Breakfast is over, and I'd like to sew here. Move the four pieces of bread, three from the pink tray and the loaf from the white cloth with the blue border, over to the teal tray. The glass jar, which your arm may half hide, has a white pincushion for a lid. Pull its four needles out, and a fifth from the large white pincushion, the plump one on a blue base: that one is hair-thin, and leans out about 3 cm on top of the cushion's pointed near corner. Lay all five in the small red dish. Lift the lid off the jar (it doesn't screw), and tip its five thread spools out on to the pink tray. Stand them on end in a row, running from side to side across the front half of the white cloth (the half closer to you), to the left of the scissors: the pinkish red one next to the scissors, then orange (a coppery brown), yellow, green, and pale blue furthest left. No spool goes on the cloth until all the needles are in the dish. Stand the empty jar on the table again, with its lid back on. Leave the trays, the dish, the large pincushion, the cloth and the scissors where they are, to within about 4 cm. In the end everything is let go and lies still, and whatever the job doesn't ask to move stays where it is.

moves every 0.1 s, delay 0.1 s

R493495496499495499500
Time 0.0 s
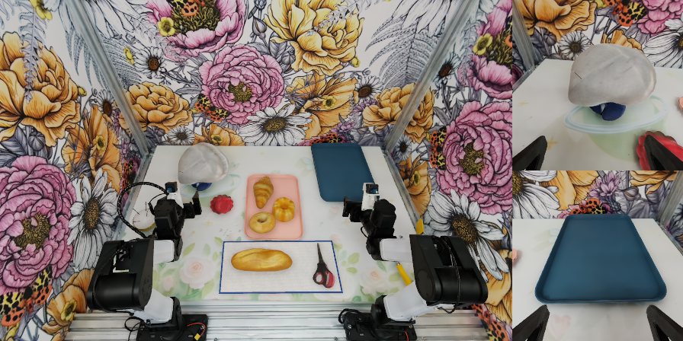C550 R590697386499537593600501500093 L432690387499527596600497502093

R486489492498491498500
R477479486497485496500
R470472482496480494500
R464473480494476493500
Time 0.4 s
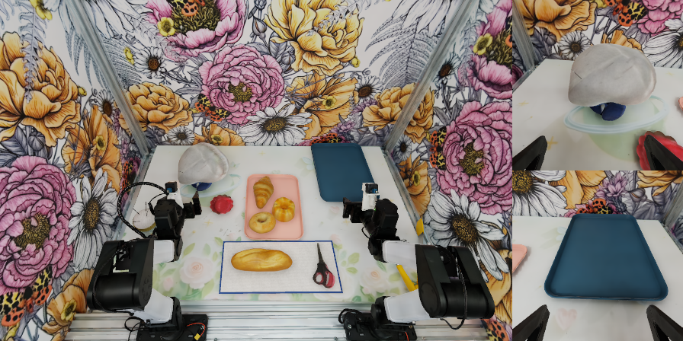C550 R586692382492538592600498509093 L432690387499527596600497502093

R460477479492473493500
R457487476490472493500
R456494472490472492500
R454502469490472492500
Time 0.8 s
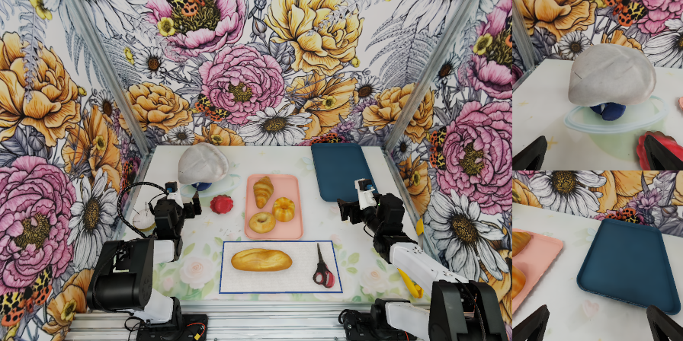C550 R574684377473544585594493534093 L432690387499527596600497502093

R454505469491473493500
R467503477494480495500
R468501478495481495500
R466499478496480495500
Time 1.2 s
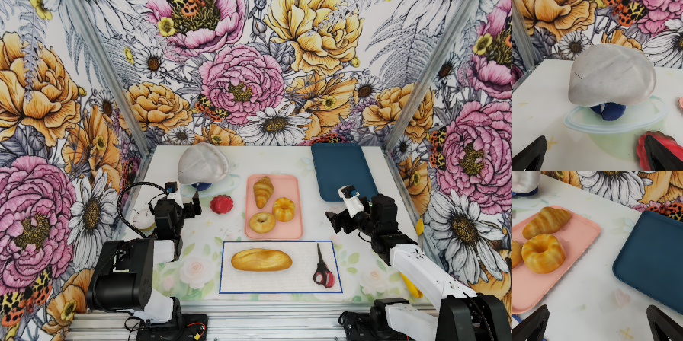C550 R564688368458554573584492554093 L432690387499527596600497502093

R469495482498482496500
R468495480498481497500
R466497478498481496500
R470496481499483497500
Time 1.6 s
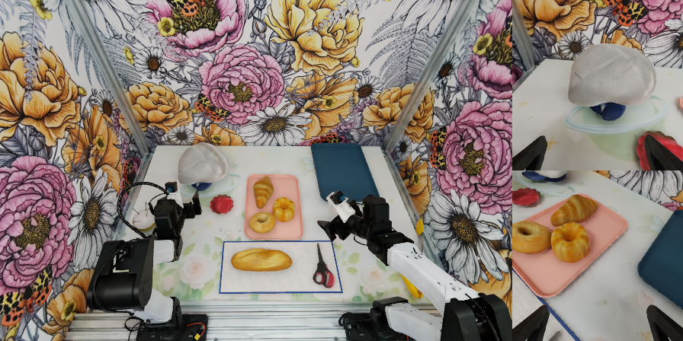C550 R554690362449560562572491569093 L432690387499527596600497502093

R468496480498482497500
R467497479498481497500
R471496483498483497500
R468499479497481497500
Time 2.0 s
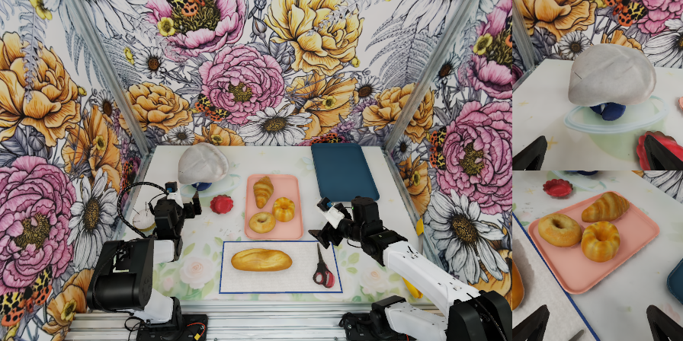C550 R544691355441563550558491581093 L432690387499527596600497502093

R467501478496481496500
R471500481497483497500
R469500479496482497500
R468501477496481497500
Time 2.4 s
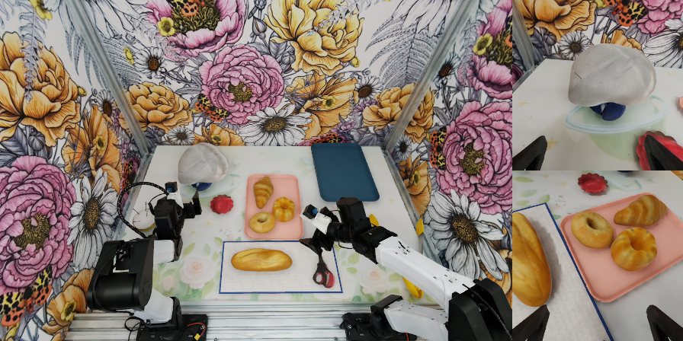C550 R535693350437568537544492590093 L432690387499527596600497502093

R472499481496484497500
R469500478496482497500
R470501478496482497500
R472500480496483498500
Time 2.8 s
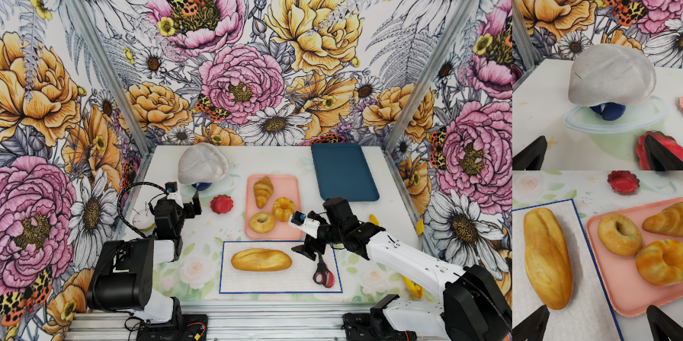C550 R526695344435572523528494596093 L432690387499527596600497502093

R475500480496484498500
R478499483496486498500
R479498483497487499500
R482498485497489499500
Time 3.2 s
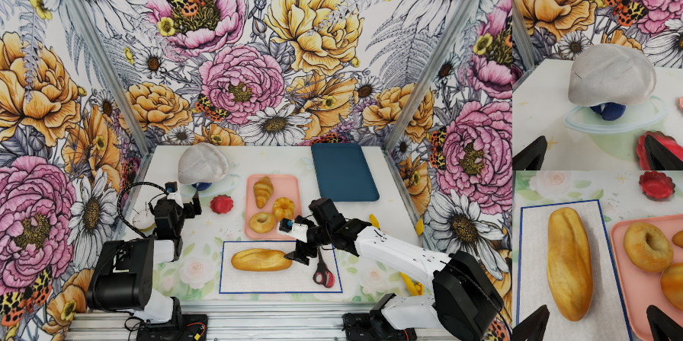C550 R519696339435575512514497599093 L432690387499527596600497502093

R486497488497491500500
R488496490497492500500
R488496491497493500500
R489496490497493500500
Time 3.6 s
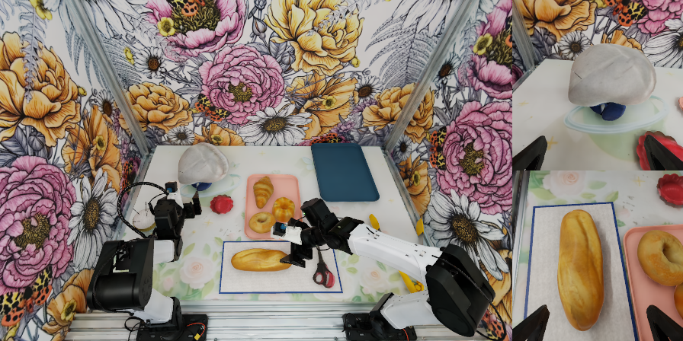C550 R516697337435576507508498600093 L432690387499527596600497502093

R489497490497493500500
R489497490497493500500
R491496491498493500500
R493495493498495501500
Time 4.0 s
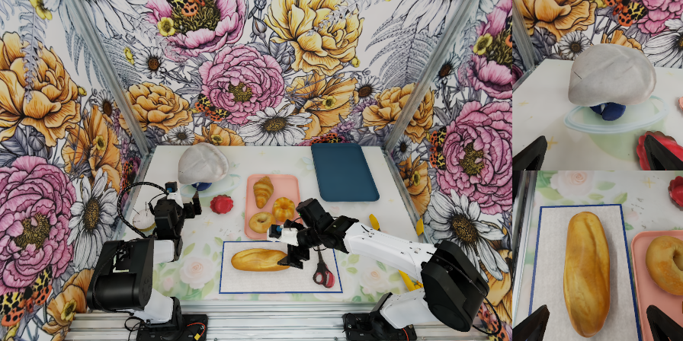C550 R513698335436577503503499600093 L432690387499527596600497502093

R495495495498496501500
R496495496498497501500
R496495496498497501500
R496495496498497501500
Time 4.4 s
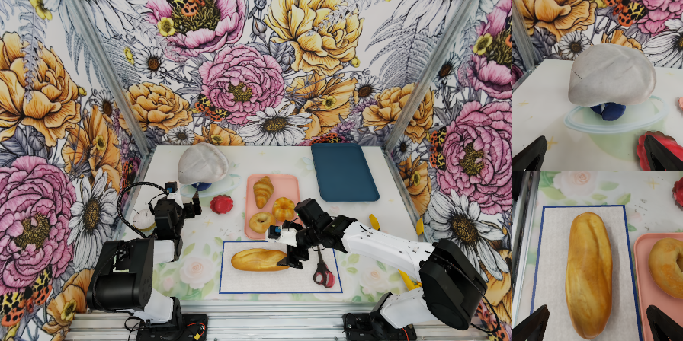C550 R513697334436577502502499600093 L432690387499527596600497502093

R497496496498497501500
R498498496
R500500497
hold
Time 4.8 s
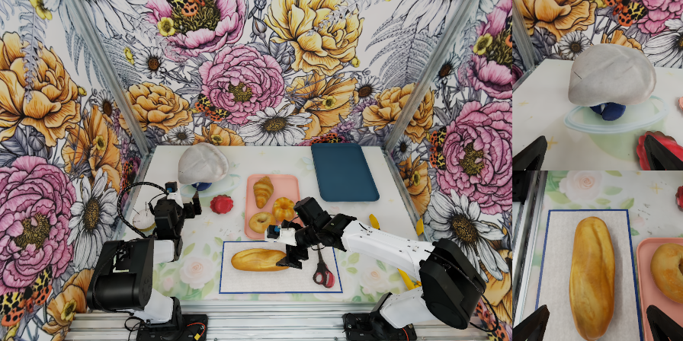C550 R512696333436577499500501600093 L432690387499527596600497502093

hold
hold
hold
R490507499
R479515498
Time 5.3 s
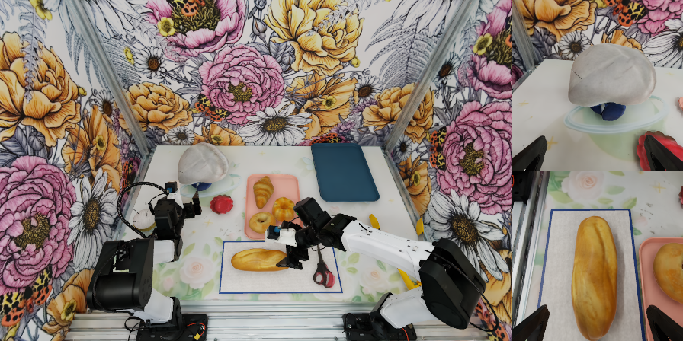C550 R512697333436577498499502600093 L432690387499527596600497502093

R473522498
R475523502502502501500
R483516507503504502500
R489516508503505502500
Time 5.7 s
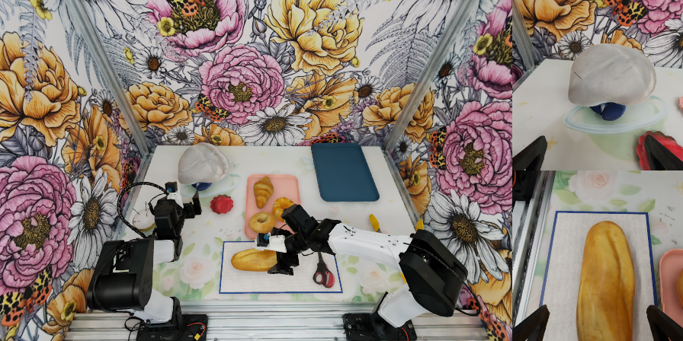C550 R504703330436577494494503600093 L432690387499527596600497502093

R494518507503505501500
R497521505502504499500
R499518504502504499500
R500514505502504499500
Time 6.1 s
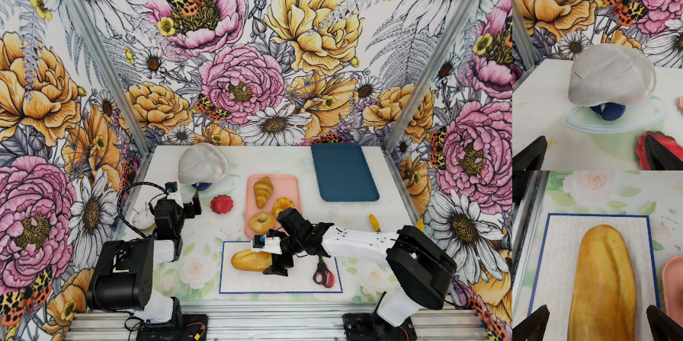C550 R501707331435576495495502600093 L432690387499527596600497502093

R501513504502504499500
R501515504501504499500
R502517503501504499500
R502517502501504498500
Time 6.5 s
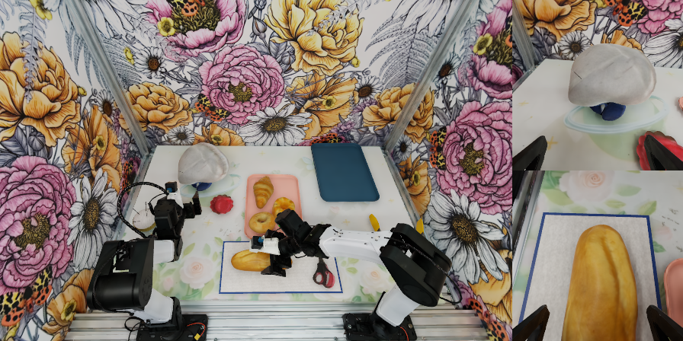C550 R500709331434575496495501600093 L432690387499527596600497502093

R502514502501503498500
R502510502501503499500
R503508503501504499500
R504507503501504499495
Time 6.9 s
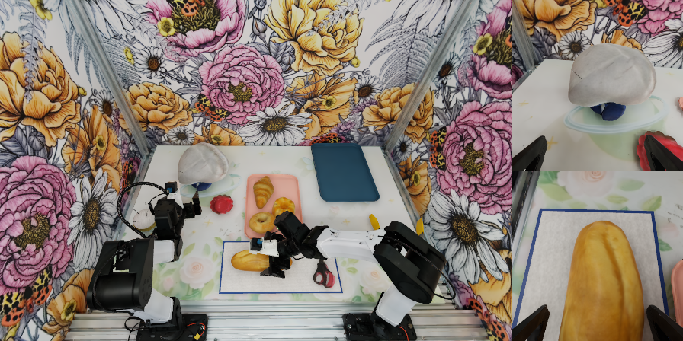C550 R499711331434575496495501600093 L432690387499527596600497502093

R505508502501504498495
R505508502500503498490
R505507501500503498490
R502504502500502499490
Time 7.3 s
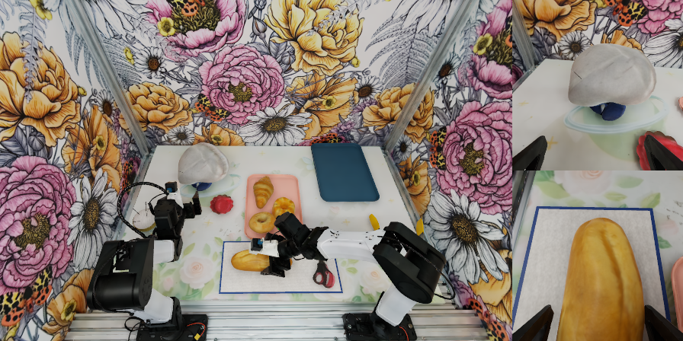C550 R500712331435576497497501600081 L432690387499527596600497502093

R502502501500501500490
R501500501501501500490
R500500501500500500490
R501500500500500500490
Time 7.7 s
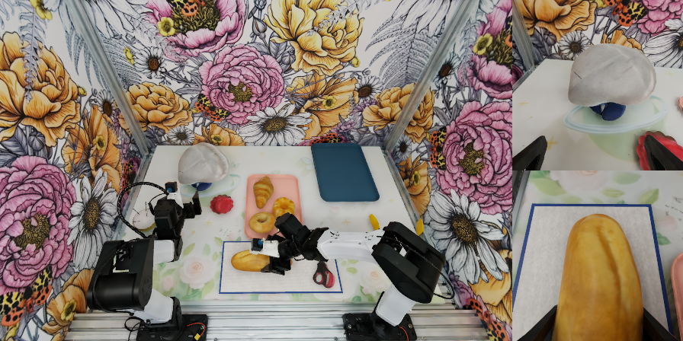C550 R501713332435576499499501600067 L432690387499527596600497502093

R500500500500500500490
R501500500500500500490
R500500500500500500490
R500500500500500500495
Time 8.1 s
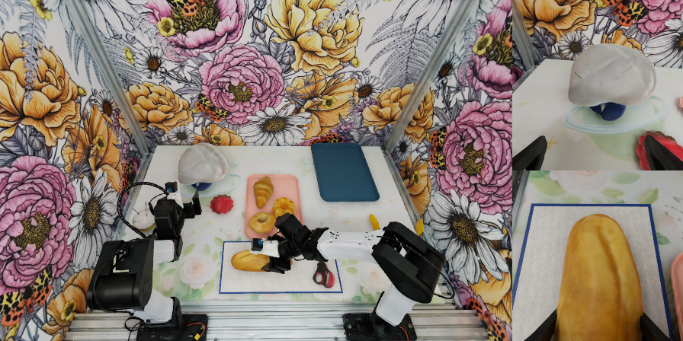C550 R501713332435576499499501600062 L432690387499527596600497502093

R500500499500500500495
R500500500500500500495
R501500500500500500505
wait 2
R499486500
R498473501
R496455502
